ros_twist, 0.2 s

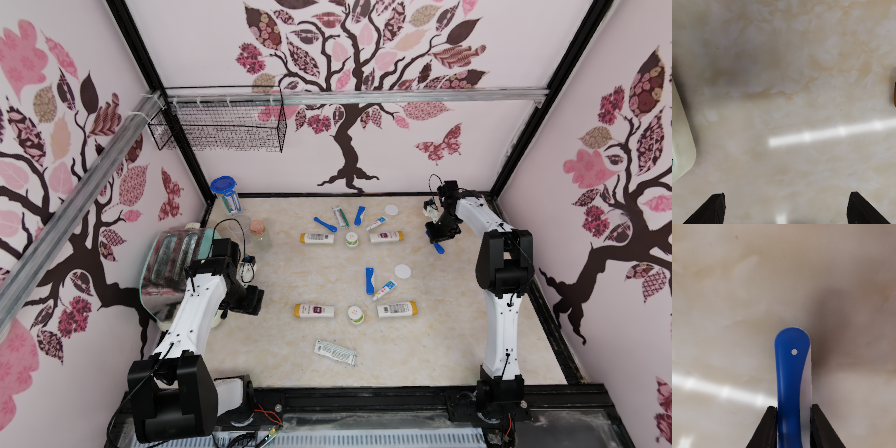R 492 -276 38, 17 6 -98, 27 -96 -1, 19. L 228 317 108, 14 -2 -99, -17 -99 0, 71. Camera -127 63 881, 64 0 -77, -1 -100 -1

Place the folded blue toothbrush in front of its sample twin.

right_twist: {linear: {x: -0.001, y: 0.001, z: -0.002}, angular: {x: 0.00, y: 0.00, z: 0.00}}
right_gripper: {position: 0.004}
left_twist: {linear: {x: 0.000, y: 0.000, z: 0.000}, angular: {x: 0.00, y: 0.00, z: 0.00}}
left_gripper: {position: 0.072}
